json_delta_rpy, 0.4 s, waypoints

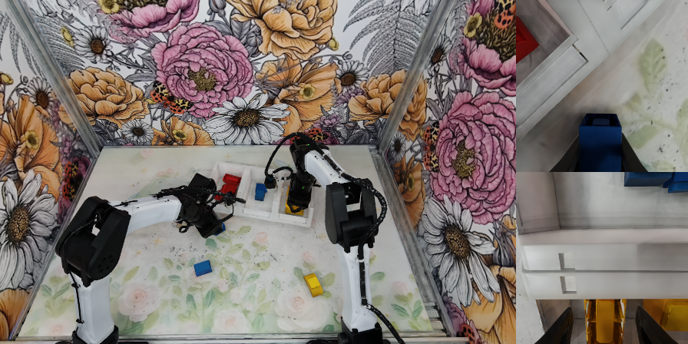R 439 -197 51, 2 12 -99, 98 -20 -1, 58. L 366 63 25, 23 -33 -91, -82 -57 0, 31. Camera -146 -68 885, 65 0 -76, -1 -100 0

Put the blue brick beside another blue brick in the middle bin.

{"right": {"position": {"x": -20.3, "y": -3.7, "z": 66.1}, "rotation": {"roll": -0.1, "pitch": -0.4, "yaw": -6.9}, "grip": 0.62}, "left": {"position": {"x": -0.9, "y": -0.5, "z": 35.9}, "rotation": {"roll": 0.1, "pitch": 0.1, "yaw": 0.1}, "grip": 0.00}}
